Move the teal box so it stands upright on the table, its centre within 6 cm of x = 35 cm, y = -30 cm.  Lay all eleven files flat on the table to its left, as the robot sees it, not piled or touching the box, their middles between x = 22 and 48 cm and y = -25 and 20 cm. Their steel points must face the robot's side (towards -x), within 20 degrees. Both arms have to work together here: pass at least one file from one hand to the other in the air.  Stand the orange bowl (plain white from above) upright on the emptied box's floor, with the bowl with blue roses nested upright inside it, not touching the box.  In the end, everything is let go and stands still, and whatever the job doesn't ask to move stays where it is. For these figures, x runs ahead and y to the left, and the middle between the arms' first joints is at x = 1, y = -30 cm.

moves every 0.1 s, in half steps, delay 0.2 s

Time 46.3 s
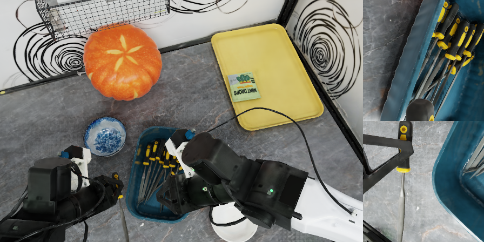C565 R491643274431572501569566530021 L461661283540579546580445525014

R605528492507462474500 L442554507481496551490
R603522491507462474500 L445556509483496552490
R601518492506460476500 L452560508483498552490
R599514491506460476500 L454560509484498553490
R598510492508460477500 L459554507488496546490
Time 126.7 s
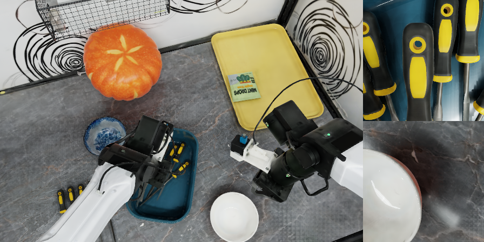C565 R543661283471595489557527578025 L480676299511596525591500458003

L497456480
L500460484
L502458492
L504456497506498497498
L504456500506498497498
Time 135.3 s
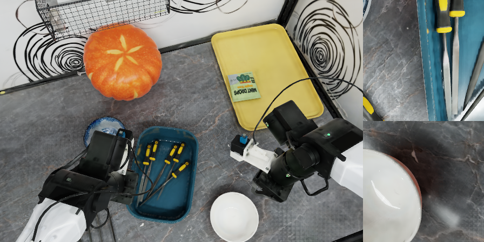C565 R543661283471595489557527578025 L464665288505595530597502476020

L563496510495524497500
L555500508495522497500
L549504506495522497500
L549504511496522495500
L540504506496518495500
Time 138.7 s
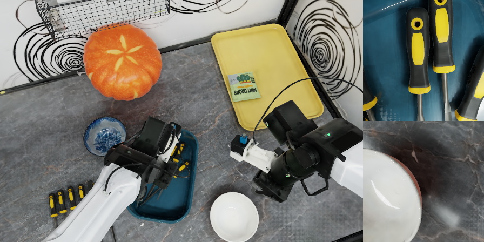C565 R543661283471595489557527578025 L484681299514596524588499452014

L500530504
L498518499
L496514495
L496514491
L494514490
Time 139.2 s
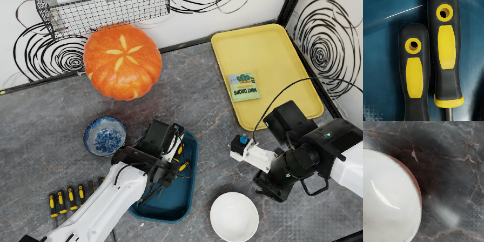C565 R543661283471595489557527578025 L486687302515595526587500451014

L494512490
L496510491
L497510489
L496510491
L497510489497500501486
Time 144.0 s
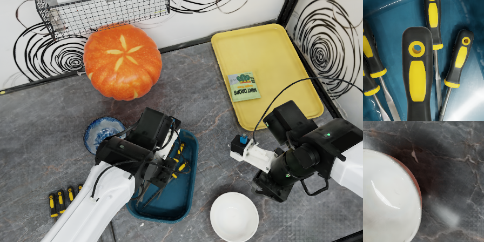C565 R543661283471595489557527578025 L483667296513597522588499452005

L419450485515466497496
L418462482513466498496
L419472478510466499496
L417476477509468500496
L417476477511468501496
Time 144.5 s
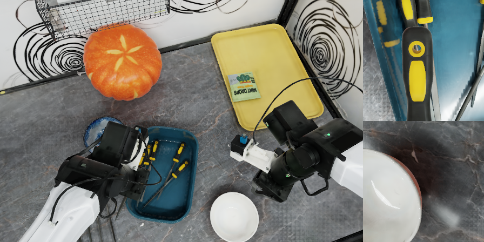C565 R543661283471595489557527578025 L469667289510597523594498467005

L417478477511468501496
L418484475511468501496
L418490475511470501496
L420496476511470501496
L419498478510472503496
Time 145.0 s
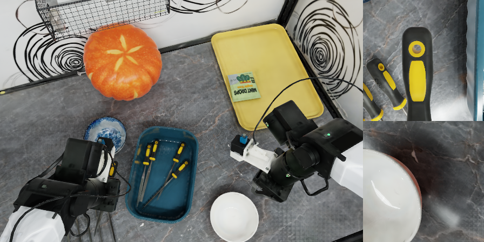C565 R543661283471595489557527578025 L452668281505597525599498486005

L419500481510472503496
L419500481510472503496
L420502479510474503496
L421502477510474503496
L421502477510476503496
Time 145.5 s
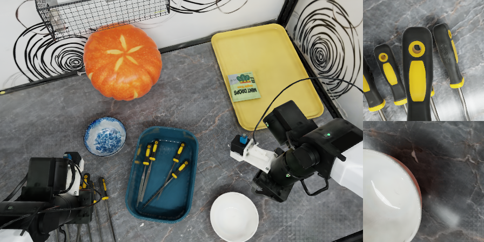C565 R543661283471595489557527578025 L437673274501597525600498503005

L421502477510476503496
L423502478511478504496
L423504478509478505496
L428504481509480505496
L448498490509486505496
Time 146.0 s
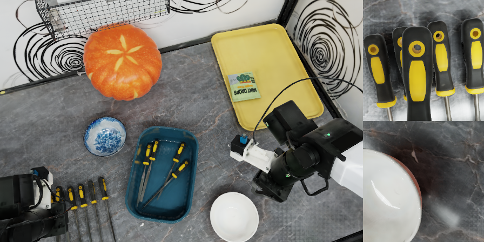C565 R543661283471595489557527578025 L422678267496597525598499520005

L462504495509490505496
L470510497509494505496
L470514497507492504496
L474510497505494503496
L483512502505496503496
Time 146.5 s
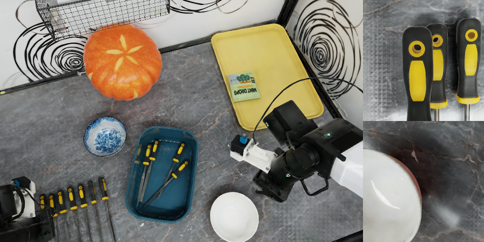C565 R543661283471595489557527578025 L413681263493596526596499529005

L487514502
L492516502
L492516502
L492514502
L492514502
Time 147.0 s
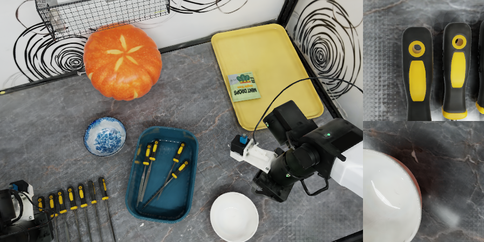C565 R543661283471595489557527578025 L411685263492596527595500530005

L492510502
L492504502
L492498502
L493498501
L494498499
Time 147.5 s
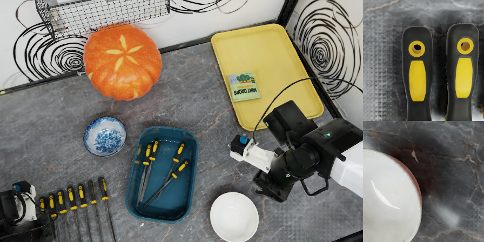C565 R543661283471595489557527578025 L411688263492596528595500530005

L494498499
L495498497
L496498498
hold
hold
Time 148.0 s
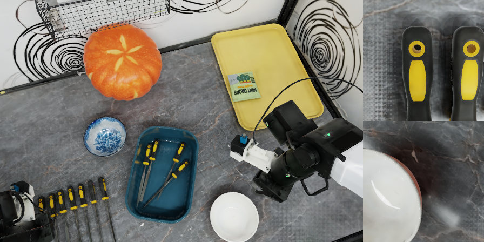C565 R543661283471595489557527578025 L410688263491596528595500531005

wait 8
L499496502500500500524
L499494502500500500524
L504464502500500500517
L507434504
L531424515500506500500
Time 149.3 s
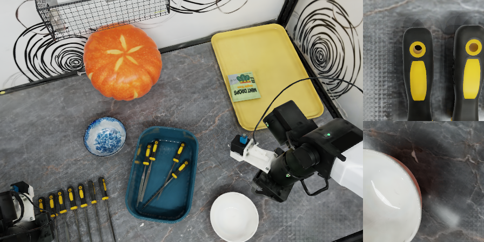C565 R543661283471595489557527578025 L410688263491596528595500531026

L554430523500514500500
L578458520494518499500
L584474514490516497500
L579476518490514497500
L574472523494512499500
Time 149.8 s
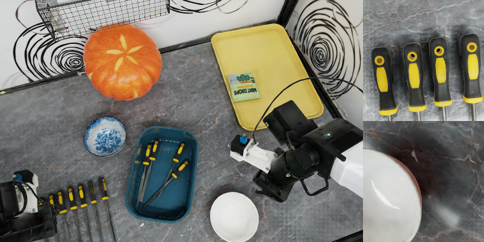C565 R543661283471595489557527578025 L418675268493594532598499521027

L574474527493512501500
L575480525493512501500
L574484523490512501500
L573486522490510501500
L574484523492512502500
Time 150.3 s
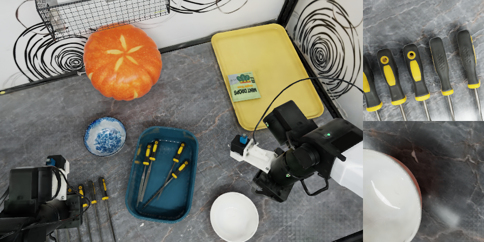C565 R543661283471595489557527578025 L433669274499594533600499508027

L573484524492512502500
L576488524492512502500
L575494525492512502500
L577502522491514504500
L579508523491516504500
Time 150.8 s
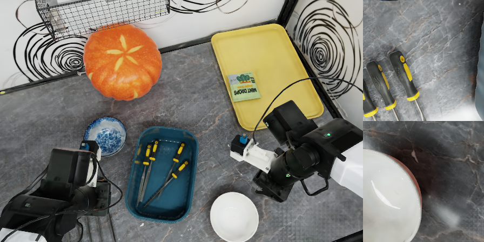C565 R543661283471595489557527578025 L451663281504594533600498494027

L579510523493518505500
L580512524493518505500
L580512524494518503500
L580512526494520503500
L580512524494520503500
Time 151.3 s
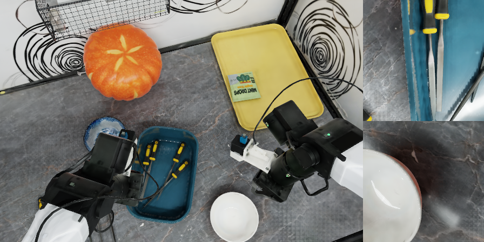C565 R543661283471595489557527578025 L468663286508595531598498480027

L580514524493520505500
L559514512493516505500
L552520510493516505500
L544524508493516505500
L545526513494516503500
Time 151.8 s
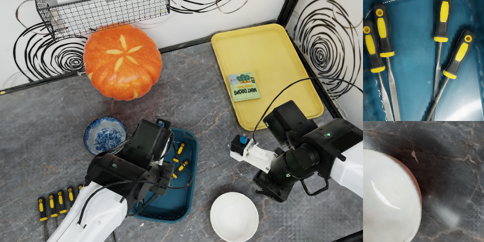C565 R543661283471595489557527578025 L483663292511595530595499467027

L536526509494514503500
L525530505494510503500
L515534506494506503500
L510536508494504503500
L511534509495502502500
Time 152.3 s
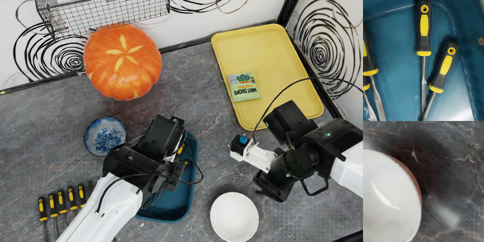C565 R543661283471595489557527578025 L488665295512595529592500461027

L514530512
L513528514
L512530516
L512528516
L509524512
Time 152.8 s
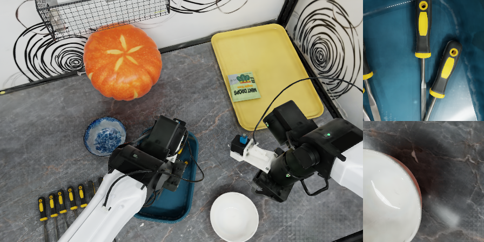C565 R543661283471595489557527578025 L488669295511596527592500461027

L509518509
L509514509
L507514508
L507514508
L506512506
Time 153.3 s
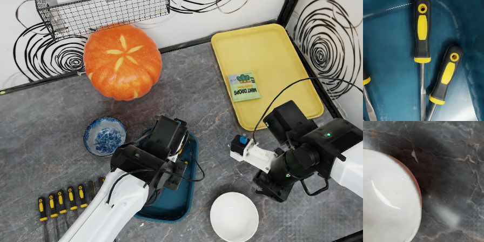C565 R543661283471595489557527578025 L489670296511596527592500460027

L504510502
hold
hold
hold
hold
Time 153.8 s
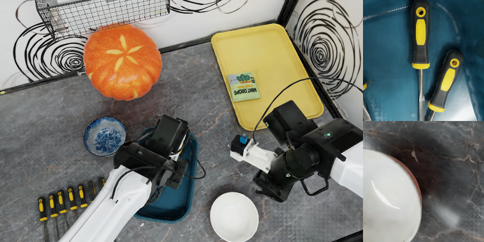C565 R543661283471595489557527578025 L489672297511596526592500460027

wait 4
L505504498498510499506
L509508496497520496506
L516514495496536495493
L516518495495544493490
L518520496495550493495
L515520497496550491500
L516520500498536492500
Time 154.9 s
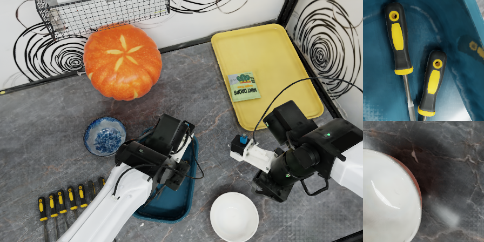C565 R543661283471595489557527578025 L492674297518596522584497446024

L514522499498524495500
L512520500497512496500
L511518501499506497500
L510516503
L510514503
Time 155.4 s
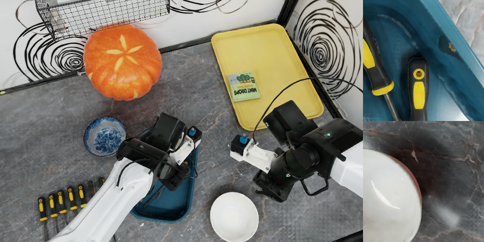C565 R543661283471595489557527578025 L494679297524596516573493432024

L511516501
L510516499
L506512497
L505508496
L504504493
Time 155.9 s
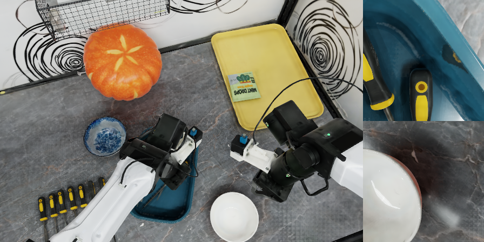C565 R543661283471595489557527578025 L494681298524596517573493432024

L504504493
L502504492
L502506492
L501506494
L499506493
L499506493
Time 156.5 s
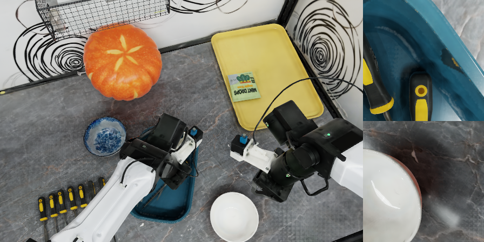C565 R543661283471595489557527578025 L495681299525595517573493432024

L500504496
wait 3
L501508503
L504518505
L505526507
L507530508
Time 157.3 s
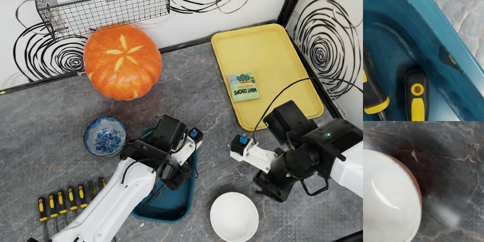C565 R543661283471595489557527578025 L495683298525596516573492432024

L507526508
L509522509
L507514508
L504512505
L501512503
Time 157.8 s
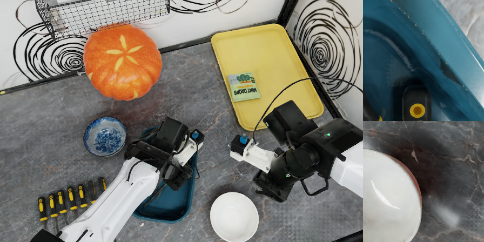C565 R543661283471595489557527578025 L496687299525596516572492431024

L500512500
L500512500
L500512500
L498512499
L498512499
L498512499497500501476
L499514497497500501476
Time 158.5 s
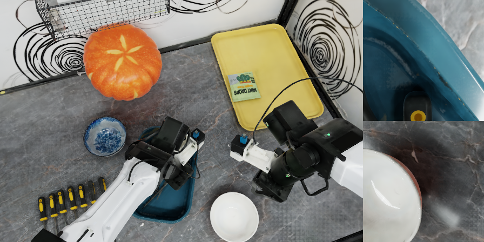C565 R543661283471595489557527578025 L497687299526595517572493431024

L498512495497500501486
L498512495497500501486
L495504493497500501486
L493496492
L488476489
L483454486
L479414484500500504490
L479376484505502507490
L478346490509502509490
L485354503516500504490
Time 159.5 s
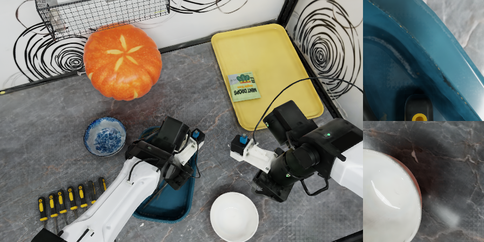C565 R543661283471595489557527578025 L496687299525595516572493431015

L484350509519502503490
L484386500514502503490
L486410501512502502490
L487424499512502502490
L488428500513502501490
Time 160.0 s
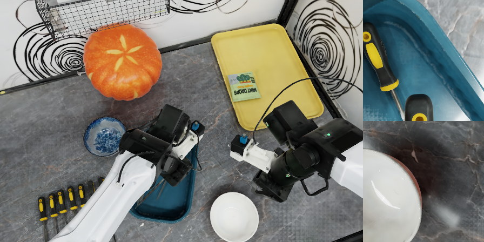C565 R543661283471595489557527578025 L494673298521597515573495432015

L493426505514502499490
L493426508517502498490
L496430507515502497490
L498442508514502496490
L499466506508500498490
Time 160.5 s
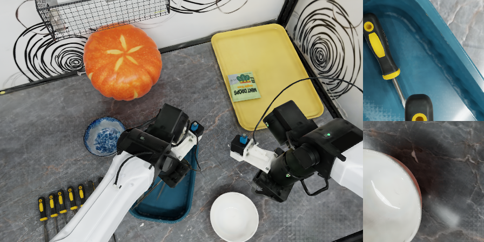C565 R543661283471595489557527578025 L493671297519597514573496432015

L501490503
L501508498
L500510500
L500508500
L500508500
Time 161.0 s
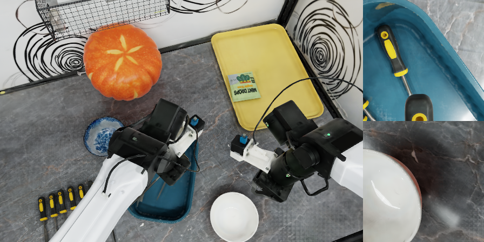C565 R543661283471595489557527578026 L493663298521596521572499431015

L500508500
L500508500
L500508500
L500508500
L500508500
L477508492499492502490
L453508486499484502490
L428504477500476500490
L411482483505468498490
L409464491512466495490
L414462494514464496490
L416472490511466497490
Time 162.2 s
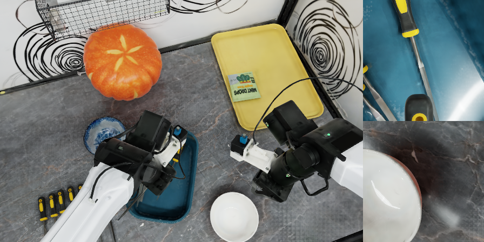C565 R543661283471595489557527578026 L484669292517597516578497437015

L416482486508466498490
L413484484506466497490
L411484483508464498490
L413484484508464498490
L414488482507466499490
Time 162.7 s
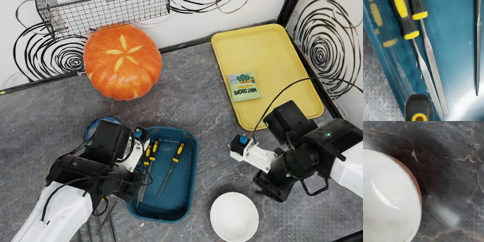C565 R543661283471595489557527578026 L465666288512597522590498457015

L414494482507468499490
L412500481507468499490
L412506481507468499490
L416508483507468499490
L417510484509470500490
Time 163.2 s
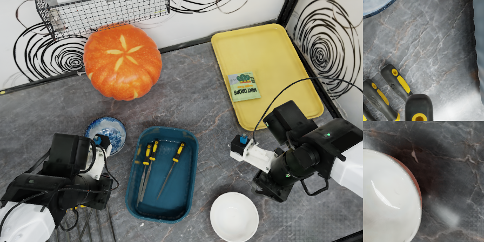C565 R543661283471595489557527578026 L448667283507597524597498477015

L417510484509470500490
L416510483509470500490
L415510485509470500490
L416510483508470502490
L417512484508470502490
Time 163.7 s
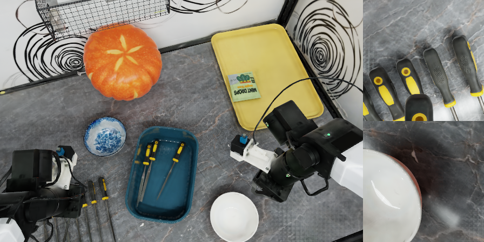C565 R543661283471595489557527578026 L433672278503597525600498494015

L418512482508470502490
L416512483508470502490
L414512482508470502490
L420514483507472504490
L443512487505480503490
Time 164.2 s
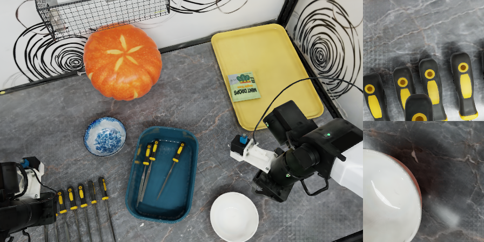C565 R543661283471595489557527578026 L415676273497597526599498516015

L457522490504486502490
L467530493502488501490
L469538490502488501490
L475532491500490500490
L482528495502492501490
